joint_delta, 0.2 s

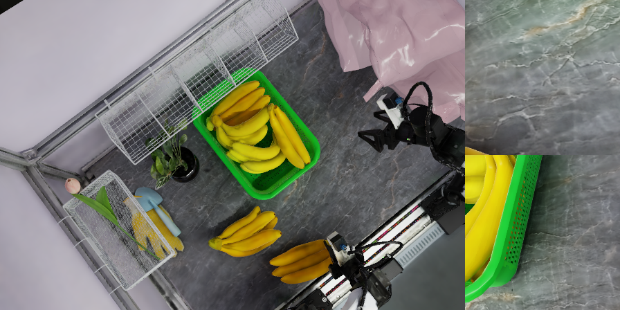R joints 16 64 48 -22 -11 21, 324 -184 203, 70 40 -59, 17 -90 -41, 91. L joints -90 73 42 -55 -52 -81, 132 108 118, 78 -3 -63, -9 -99 -6, 14. Camera 336 292 1587, 12 -9 -99, -62 -78 0

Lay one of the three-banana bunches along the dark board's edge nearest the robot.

L500518480501463478486
